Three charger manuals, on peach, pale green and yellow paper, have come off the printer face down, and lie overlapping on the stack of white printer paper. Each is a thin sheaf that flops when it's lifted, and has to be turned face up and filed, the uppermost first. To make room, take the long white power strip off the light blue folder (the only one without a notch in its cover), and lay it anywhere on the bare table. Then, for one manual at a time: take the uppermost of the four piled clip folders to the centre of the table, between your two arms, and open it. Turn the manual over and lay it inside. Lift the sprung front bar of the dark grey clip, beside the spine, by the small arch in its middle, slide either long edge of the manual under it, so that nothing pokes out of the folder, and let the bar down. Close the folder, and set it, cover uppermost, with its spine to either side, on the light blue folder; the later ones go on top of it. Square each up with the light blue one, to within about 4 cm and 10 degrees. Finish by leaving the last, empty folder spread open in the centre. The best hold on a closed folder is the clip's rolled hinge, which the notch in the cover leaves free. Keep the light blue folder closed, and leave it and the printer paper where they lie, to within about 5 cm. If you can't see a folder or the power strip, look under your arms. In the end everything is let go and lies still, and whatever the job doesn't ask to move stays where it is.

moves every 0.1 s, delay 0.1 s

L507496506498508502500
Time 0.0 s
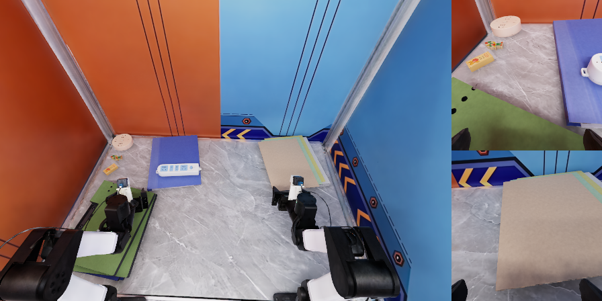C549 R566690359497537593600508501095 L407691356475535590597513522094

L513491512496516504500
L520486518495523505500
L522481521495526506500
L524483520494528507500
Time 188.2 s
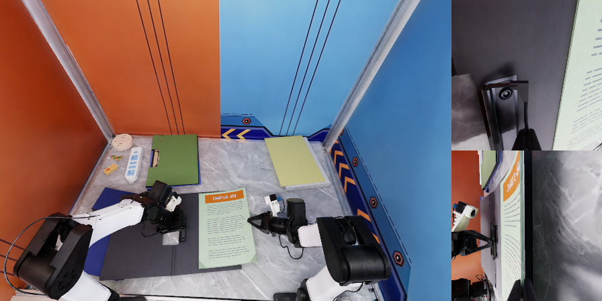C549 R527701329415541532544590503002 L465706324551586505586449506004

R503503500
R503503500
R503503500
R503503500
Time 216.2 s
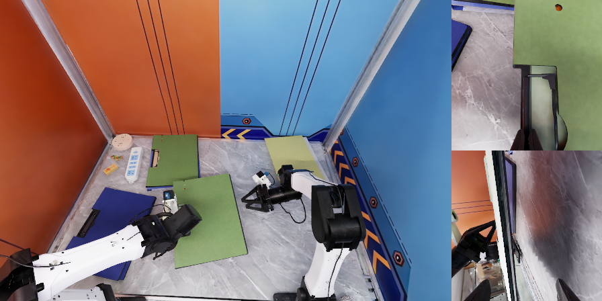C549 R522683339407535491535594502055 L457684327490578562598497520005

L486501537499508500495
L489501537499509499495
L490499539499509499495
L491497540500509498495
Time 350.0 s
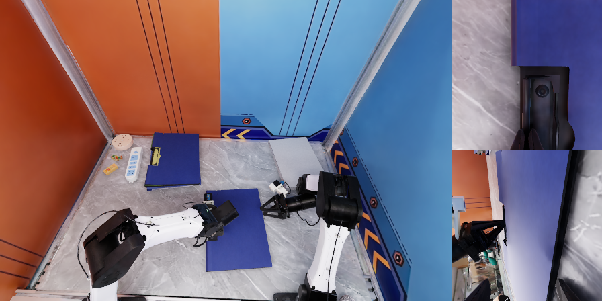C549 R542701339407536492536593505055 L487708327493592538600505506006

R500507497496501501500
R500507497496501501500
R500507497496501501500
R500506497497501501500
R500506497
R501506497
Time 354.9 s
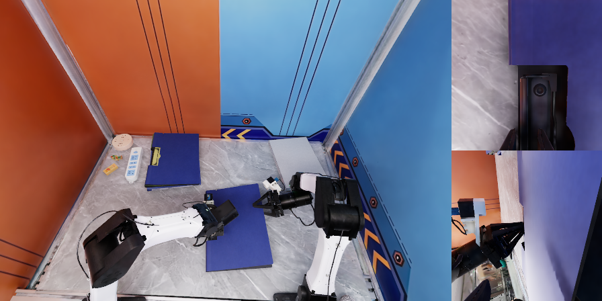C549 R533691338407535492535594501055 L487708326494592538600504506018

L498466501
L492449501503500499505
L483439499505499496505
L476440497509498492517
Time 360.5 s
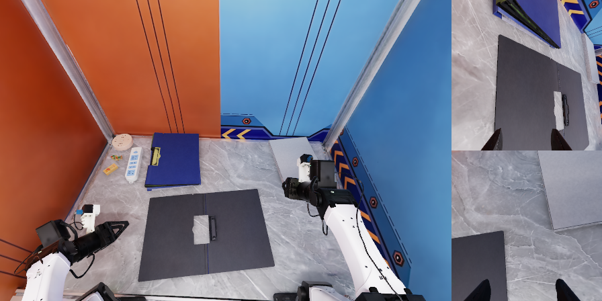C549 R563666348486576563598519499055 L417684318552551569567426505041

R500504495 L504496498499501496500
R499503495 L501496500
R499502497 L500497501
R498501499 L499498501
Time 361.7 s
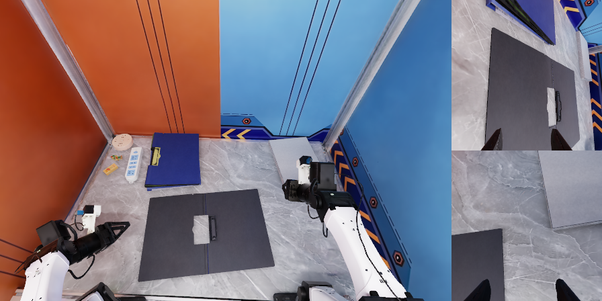C549 R563667346487576563598517500055 L419683317554550568564423505041

hold
hold
hold
hold
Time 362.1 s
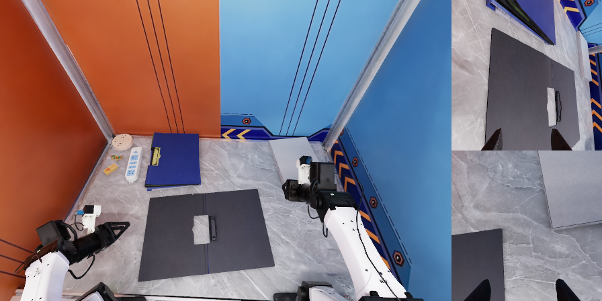C549 R563667346487576563598517500055 L419683317554550568564423505041

hold
hold
hold
hold
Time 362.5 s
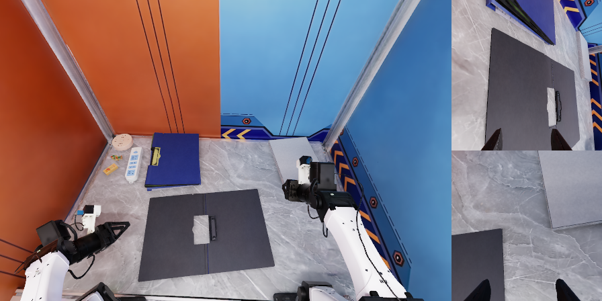C549 R563667346487576563598517500055 L419683317554550568564423505041

done
